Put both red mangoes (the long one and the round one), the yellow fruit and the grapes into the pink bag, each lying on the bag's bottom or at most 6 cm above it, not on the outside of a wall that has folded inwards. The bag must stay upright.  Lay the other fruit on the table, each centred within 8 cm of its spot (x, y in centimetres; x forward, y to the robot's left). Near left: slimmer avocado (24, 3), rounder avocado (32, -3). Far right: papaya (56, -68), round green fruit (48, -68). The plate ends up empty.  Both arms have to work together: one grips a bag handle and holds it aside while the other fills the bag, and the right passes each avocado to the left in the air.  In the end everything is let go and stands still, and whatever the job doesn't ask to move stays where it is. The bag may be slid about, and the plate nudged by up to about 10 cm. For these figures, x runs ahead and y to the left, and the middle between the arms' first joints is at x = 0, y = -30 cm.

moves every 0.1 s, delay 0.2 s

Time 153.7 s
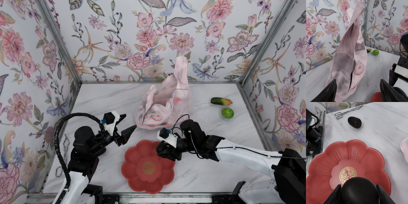C550 R508685332415552511519510598054 L480653346579503561561500421067

R495454513513492535500 L519534478503531498506
R497459510512493532500 L518532477504530498500
R499460507511493529500 L522529477505529498500
R500461505511494527500 L526528478505528498500
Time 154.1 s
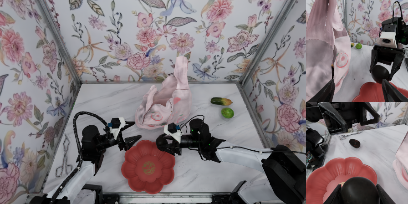C550 R507678338404525512514508599054 L486667344593504536536495407075

R501466502510495520500 L520515480506521498500
R502472499509496515500 L527506483506515498500
R503477497507497510500 L531497489507510498500
R504485498505498507500 L528499493504507499500
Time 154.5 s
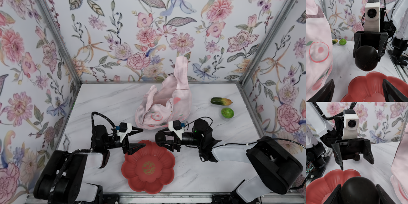C550 R506672340401508509510505599054 L492676341599503516516496401075

R504491498503499505500 L524501501
R504493499503499504500 L520500504
R503494499502499503500 L521502504498497500500
R502495500 L519503504498497500500
